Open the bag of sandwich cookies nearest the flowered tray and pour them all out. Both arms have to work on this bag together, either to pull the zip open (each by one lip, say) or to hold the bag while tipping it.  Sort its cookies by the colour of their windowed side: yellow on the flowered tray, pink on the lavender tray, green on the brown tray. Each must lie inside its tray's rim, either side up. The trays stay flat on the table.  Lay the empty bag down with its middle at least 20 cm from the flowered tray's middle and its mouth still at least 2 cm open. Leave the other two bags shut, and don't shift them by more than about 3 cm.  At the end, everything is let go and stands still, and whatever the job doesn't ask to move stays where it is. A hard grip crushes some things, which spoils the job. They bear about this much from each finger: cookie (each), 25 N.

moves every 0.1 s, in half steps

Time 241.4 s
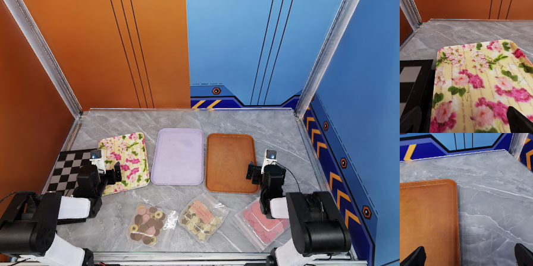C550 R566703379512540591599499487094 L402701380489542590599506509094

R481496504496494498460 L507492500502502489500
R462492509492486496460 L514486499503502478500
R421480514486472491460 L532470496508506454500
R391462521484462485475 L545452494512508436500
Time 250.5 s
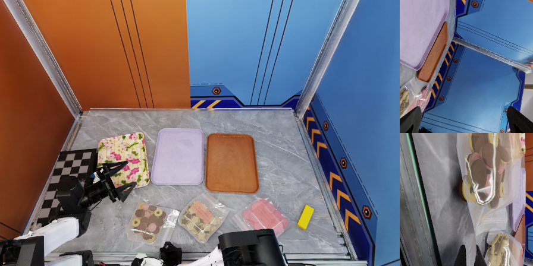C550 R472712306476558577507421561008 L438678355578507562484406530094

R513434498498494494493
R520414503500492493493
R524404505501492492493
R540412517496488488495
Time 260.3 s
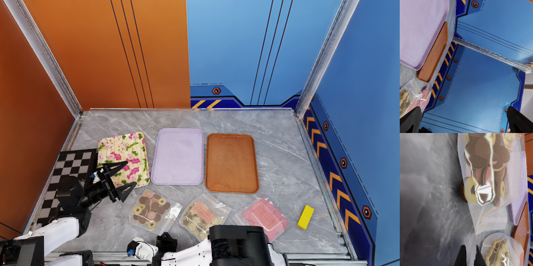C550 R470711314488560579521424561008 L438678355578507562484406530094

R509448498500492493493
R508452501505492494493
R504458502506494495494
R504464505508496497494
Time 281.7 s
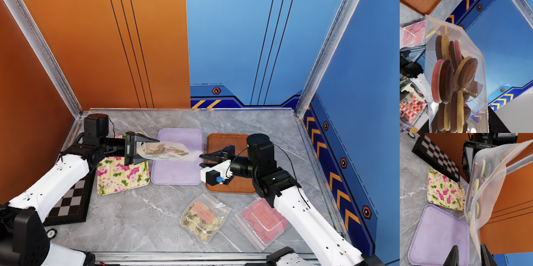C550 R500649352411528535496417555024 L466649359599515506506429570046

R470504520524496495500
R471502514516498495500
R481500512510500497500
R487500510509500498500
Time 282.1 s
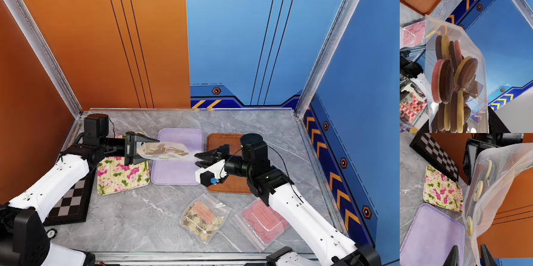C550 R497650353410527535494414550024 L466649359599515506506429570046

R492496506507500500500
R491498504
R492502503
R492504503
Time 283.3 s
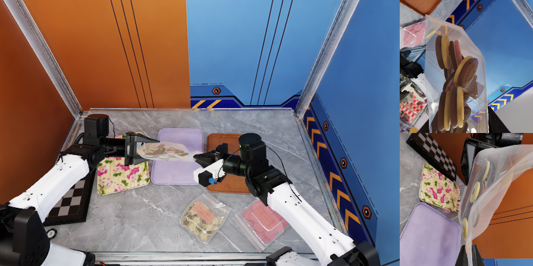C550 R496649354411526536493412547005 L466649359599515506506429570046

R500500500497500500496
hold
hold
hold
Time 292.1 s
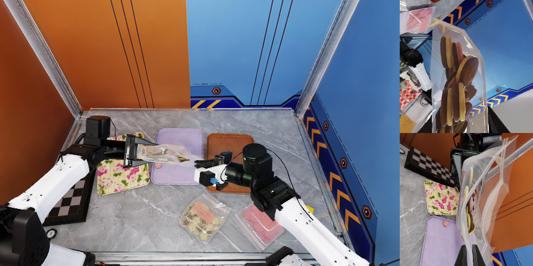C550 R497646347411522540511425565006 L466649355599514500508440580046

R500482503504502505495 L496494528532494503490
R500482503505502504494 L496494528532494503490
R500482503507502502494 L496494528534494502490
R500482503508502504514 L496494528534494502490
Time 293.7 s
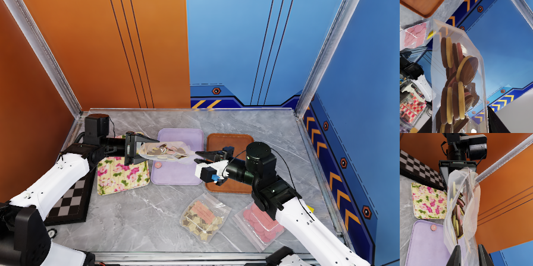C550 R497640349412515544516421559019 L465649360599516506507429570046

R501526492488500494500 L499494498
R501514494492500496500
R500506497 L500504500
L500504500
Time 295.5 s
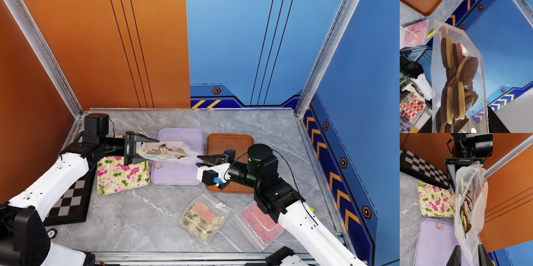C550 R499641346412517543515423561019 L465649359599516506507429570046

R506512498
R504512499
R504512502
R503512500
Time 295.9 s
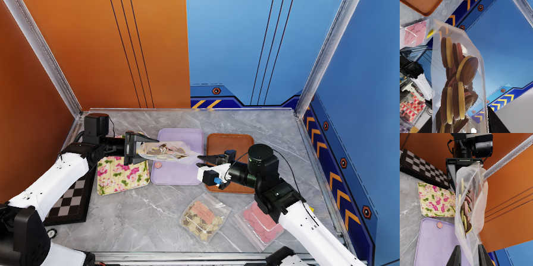C550 R499641346412517543515423562019 L465649359599516506507429570046

R503512500
R503512500
R503510500
R500508500
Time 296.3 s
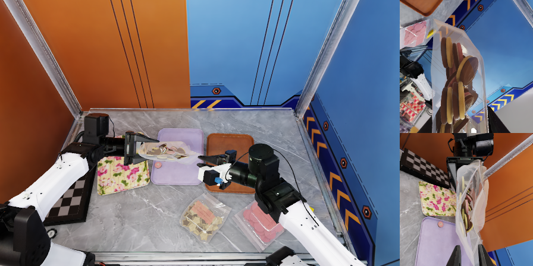C550 R499642346412518543515423562019 L465649359599516506507429570046

R500508500
R500506500
R500506500
hold
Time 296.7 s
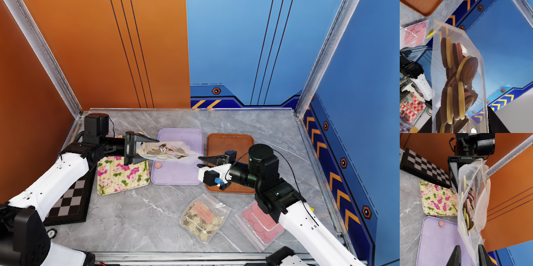C550 R499642346412519543514423563019 L465649360599516506507429570046

hold
hold
hold
hold
R496496498499504498482
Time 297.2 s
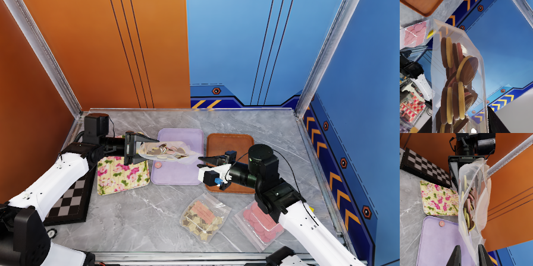C550 R500643346412519543514424563012 L465649360599516506507429570046

R492494496498506497482
R487490492498512494494
R483480488498518491500
R484472495500518493500
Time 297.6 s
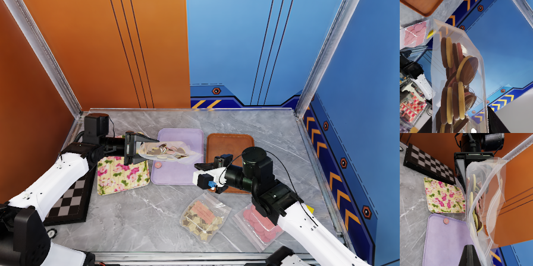C550 R497645344414524544511424564000 L465649360599516506507429570046

R488468504502518496500
R484478519502516499500
R476492525500512500500
R469494528500508503500
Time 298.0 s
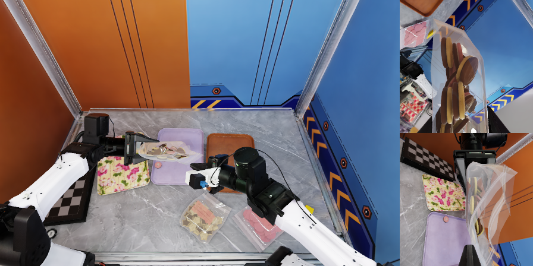C550 R494646345417528547511425565000 L465649360599516506507429570046

R467486529504508505500
R468472524506506508500
R469464523510504510500
R474460519510504510500
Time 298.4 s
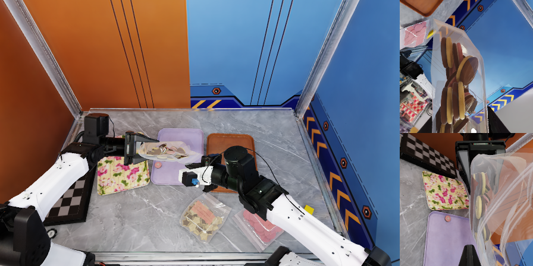C550 R490649348418531548510426566000 L465649360599516506507429570046

R478458517508504511500
R482456513508504511500
R487454512508504511500
R490452510510504510500
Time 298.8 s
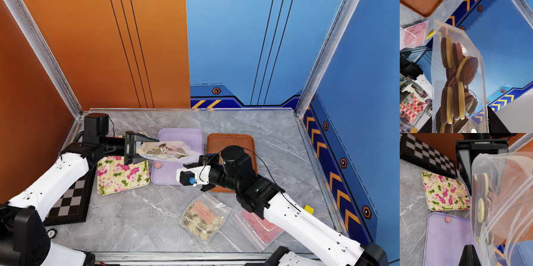C550 R489650348418531548510426566000 L465649360599516506507429570046

R490452510510504510500
R490452510510504510500
R490452510510504510500
R492456509508504511500 L500504497
R496462508508504511500 L500506497
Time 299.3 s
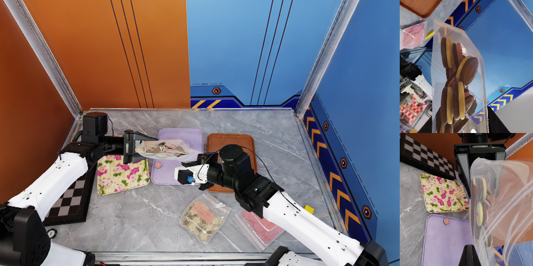C550 R487648348418530548511426566000 L465648361599516507506428570046

R499468508509504508500 L502508496
R499470508509502508500 L502508496
R500470507510502507500 L502508496
R500472507508502507500 L502508496
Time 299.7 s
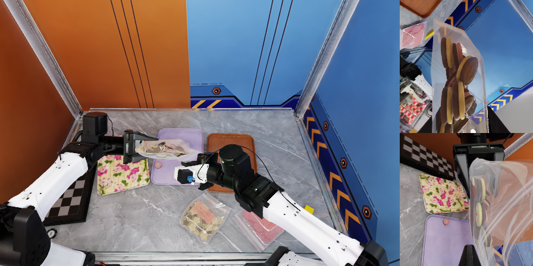C550 R487648348418529548512426566000 L465648361599516507506429570046

R499472506508502507500 L502508496
R499472506508500507500 L502508496
R499474506508500507500 L502508496
R499476506508500507500 L502508496
R498476504508500507500 L502506496
R499476506506500505500 L502506496
R499478506506500505500 L504508495
R500480503506500505500 L504508495
R501482504506502505500 L502508493
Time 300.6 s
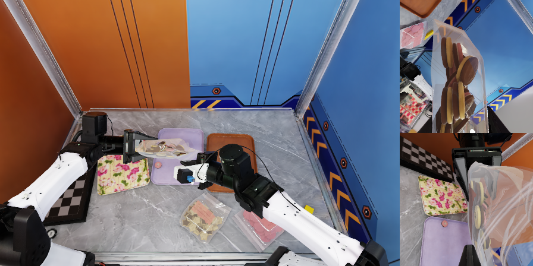C550 R487646348417528548513425565000 L464648361599515508506429570046

R501484504505502504500 L502510493
R501486504 L502510493
R501486504 L502510493
R501486504 L502510493
R502486503 L502510493
R502488503 L502510493
R502488503 L502510493
R502488503 L504510492
R502488503 L504512492
R501488502 L502512493
R501488502 L502512493
R501490502 L502512493
R501490502 L504512492
R500490503 L504512492
R501490502 L502512493
R501490502 L502512493
R501490502 L504512492
R501490502 L504512492
R501490502 L504512492
R500492503 L504512492
R500492503 L504514492
R500494503 L504514492
R504492499 L504514492
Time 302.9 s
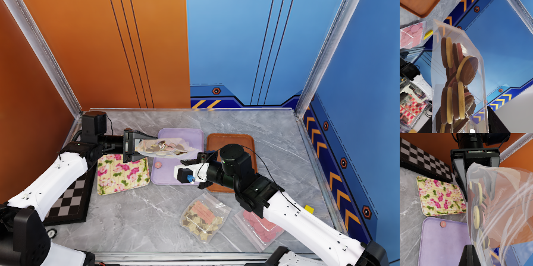C550 R487645349417527549513425564000 L464647361599515508505428570046

R509492496 L504514492
R524490485500498500500 L503514490
R538490474499496498500 L503516490
R543492473496494495500 L503518490
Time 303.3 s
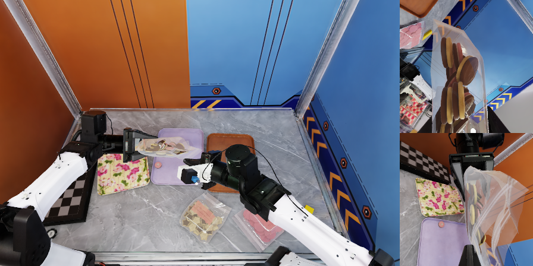C550 R490642346416525549515424563000 L464646361599514508505427568046

R541500477494494492500 L503518490
R527506490492492489500 L503518490
R510550483477484479500 L500508497
R483644480453478463500 L494488509
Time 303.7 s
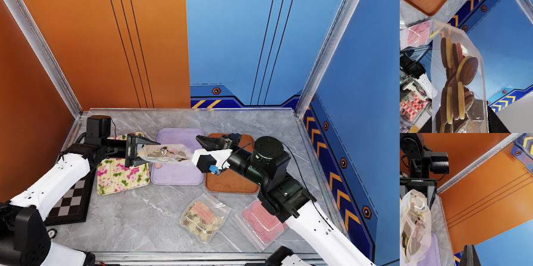C550 R499615348419500559531415542000 L466651358598517504509431571046

R471694484439476455500 L493482510505496496490
R466706481437476455500 L494484509505496496490
R468698477439476458500 L498484507
R471692474440476460500 L496488505
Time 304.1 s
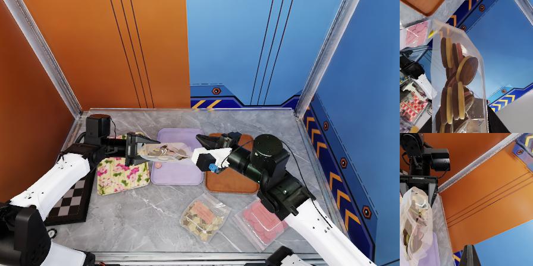C550 R499616349419502558529415543000 L466650359599516505508429570046

R471692474440476460500 L497490502
R474686475441478461500 L497494500
R484666475447482465500 L499496498
R494628472456488471500 L498498497
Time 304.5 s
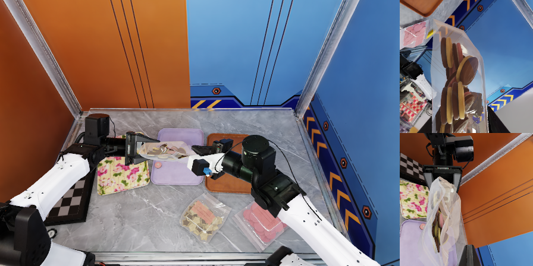C550 R496630349416516552518419555000 L466650360599515506507429570046

R501590472466492478500 L499496498
R505566476472494483500
R505556484476498485500
R508546487482500489500
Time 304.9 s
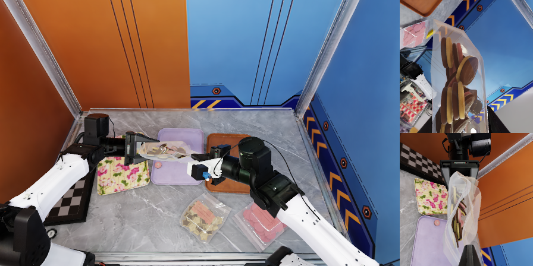C550 R495636347415524547512422562000 L465649360599515506507429570046

R507536492486502491500
R505526494490502493500
R505512496494502495500
R504504499
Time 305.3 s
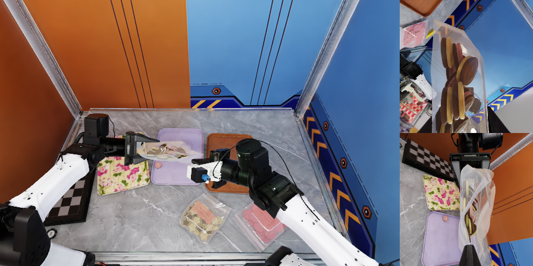C550 R495641345416531545509426566000 L465649360599515506507429570046

R504496502
R502492503
R502490503
R501488502
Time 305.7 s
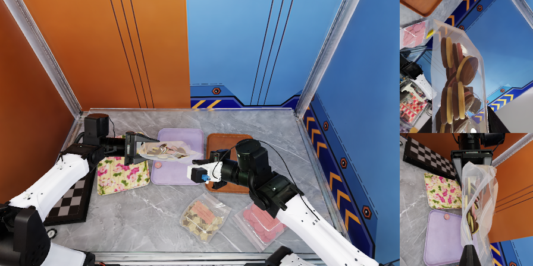C550 R496642345417532546509426567000 L465649360599515506507429570046

R501488502
R500490503
R498490501
R498490501
R498490501
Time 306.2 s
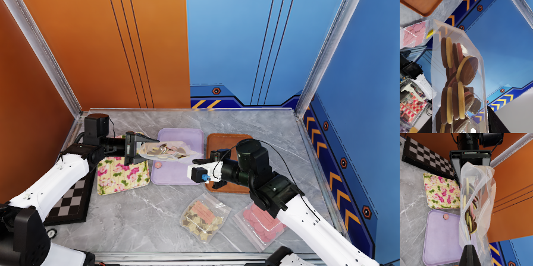C550 R496641346417531546509426566000 L465649360599515506507429570046

R498494501
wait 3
R497500502
R495500504
R488504507
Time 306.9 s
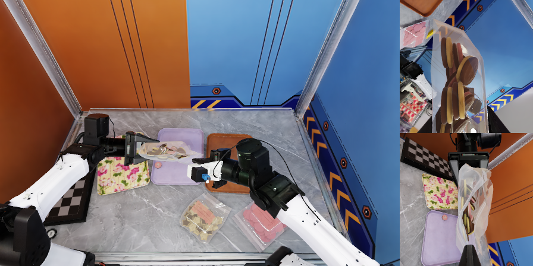C550 R496640346417530547510425566000 L465649360599515506507429570046

R483506510
R478510514
R479510518
R482506516
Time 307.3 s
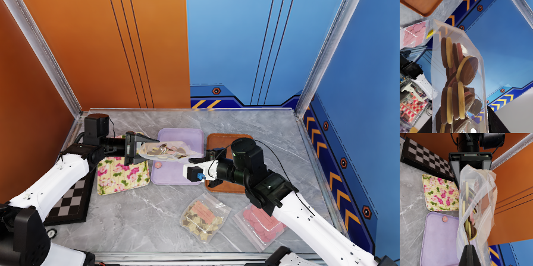C550 R493642347417531546509425566000 L465649360599515506507429570046

R485502514
R492500509
R495500506
R496502505
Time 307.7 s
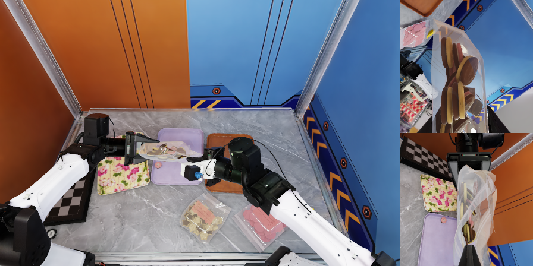C550 R492641348417530546509425565000 L465649360599515506507429570046

R498502504
R498504504
R498504504
hold
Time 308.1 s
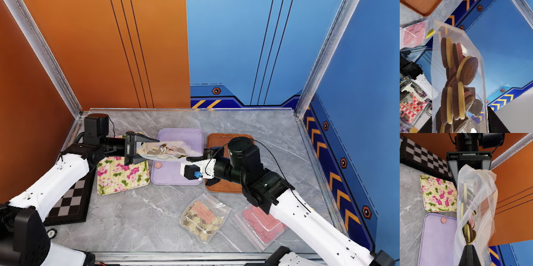C550 R491642348417530546509425566000 L465649360599515506507429570046

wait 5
R498500501
R496502501
R491504504
R485508506
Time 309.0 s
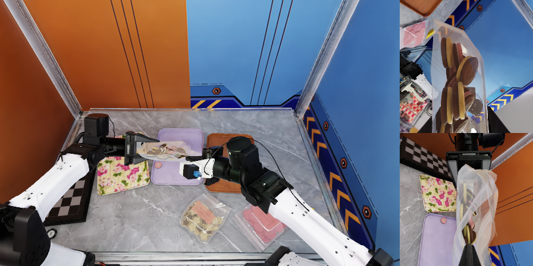C550 R490642349417531546509425566000 L465649360599515506507429570046

R482508509
R482508509
R486508505
R490508503
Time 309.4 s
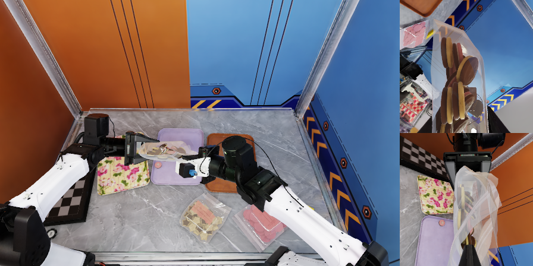C550 R488642350417529547510425565000 L465649360599515506507429570046

R493510500
R496510501
R497510500
R497510500
R497510500
R496510498
R499510498
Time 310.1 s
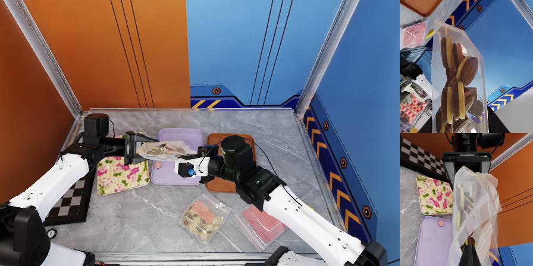C550 R488642351417529547510425565000 L465649360599515506507429570046

R498510497
R498510497
R499510496
R500510497
R499510496
R500510497
R500506500497498500514
R501502504497498500508
R502498506497498500511
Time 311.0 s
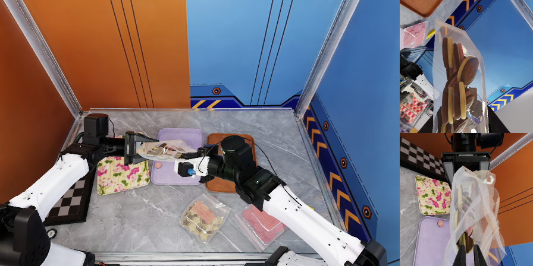C550 R487642351417529547511425565009 L465649360599515507506429570046

R500498507
R503494508497498500511
R506492508497498500509
R507490510497498500512
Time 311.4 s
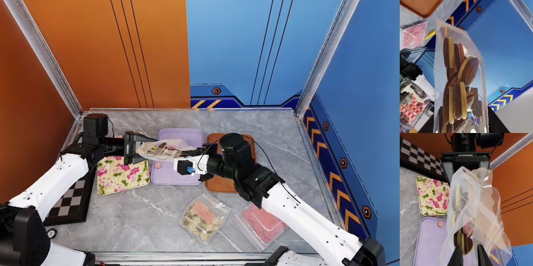C550 R487642352417530546510425566018 L465649360599515507506429570046

R506490508499500498509
R505490506500500500506
R506490505
R508490507
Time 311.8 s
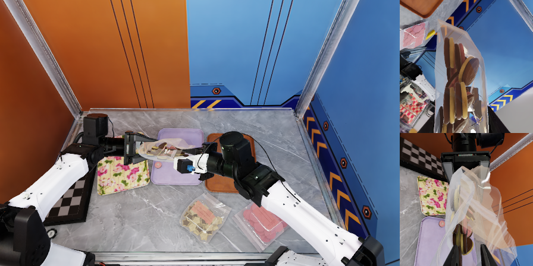C550 R487642352417531546509426567024 L465649360599515507506429570046

R506490505
R506490505
R504492505
R505492504
R505492504
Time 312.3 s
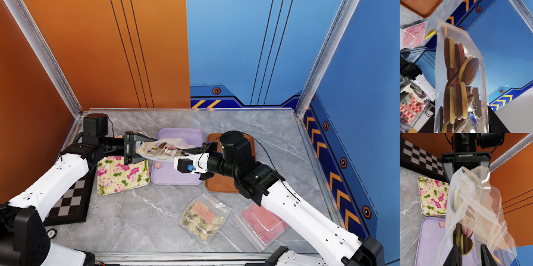C550 R487642352416531545509427567024 L465649360599515507506429570046

R504492505
R504492505
R504492505
R504494505
R504494505
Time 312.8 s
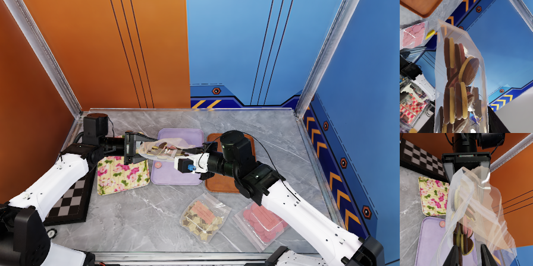C550 R487641352416531545509426567024 L465649360599515507506429570046

R502494503
R502494503
R502494503
R501494502
R501494502
R501494502
R501494502
R501494502
R501494502
R501494502
R503494500503500500484
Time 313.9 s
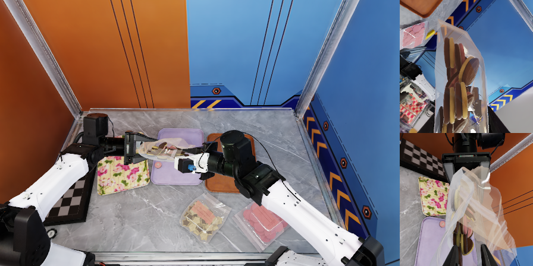C550 R487641352416531545509426567021 L465649360599515507506429570046

R506494498503500500484
R513494488501498502491
R517498475
R537494460497494500500
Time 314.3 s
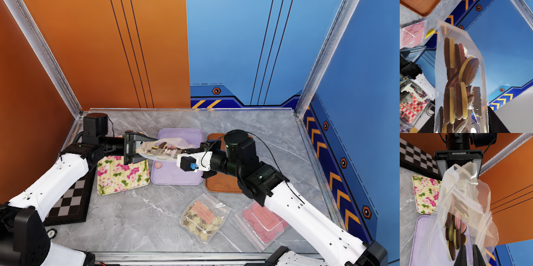C550 R490638353417529549512424564007 L465648360599515506506429570046

R556494451496494498500 L500506500
R567496443493492498500 L500506500
R563514433488488494500 L500506500
R543536441481486492500 L500506500
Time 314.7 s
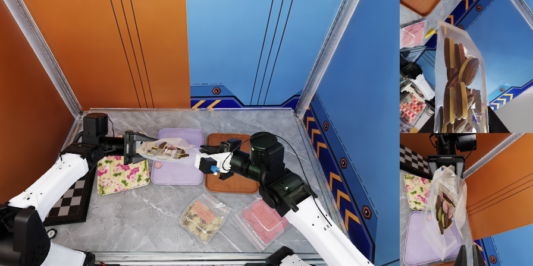C550 R503629348419522554517420558007 L465648360599515506506429570046

R526548448480484490500 L500506500
R506554461478484491500 L500506500
R494554472478484491500 L500506500
R488552477480484493500 L500506500
